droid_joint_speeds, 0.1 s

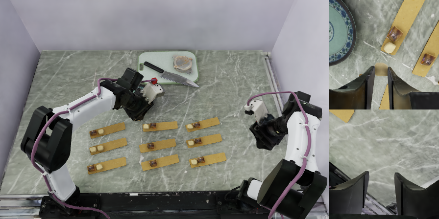R joints -27 71 57 -71 -22 -74, 190 -368 129, 25 29 -92, 74 -67 -1, 40. L joints -33 101 74 -35 13 23, 320 66 92, 25 -44 -86, -86 -52 1, 21. Camera -179 6 955, 52 -3 -85, -2 -100 3

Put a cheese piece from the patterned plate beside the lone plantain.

[0.00, 0.00, 0.00, 0.00, 0.00, 0.00, 0.55, -0.22, -0.33, -0.41, 0.00, 0.07, 0.14, 0.77]
